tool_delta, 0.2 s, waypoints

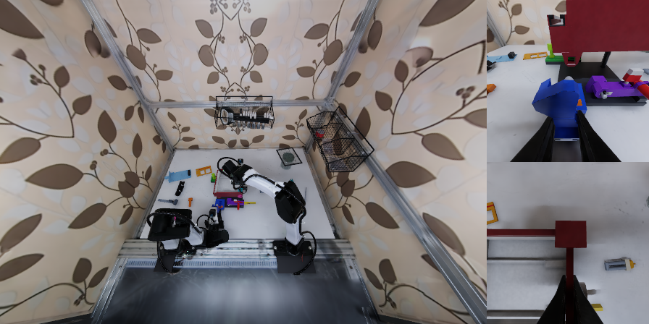R -29 758 489, 4 86 52, 100 -2 -4, 8. L -175 859 327, 3 25 97, 100 -1 -3, 30. Camera 896, -2 77 64, 100 2 0

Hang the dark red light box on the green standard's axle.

R500500500500500500492 L505505498499501498470
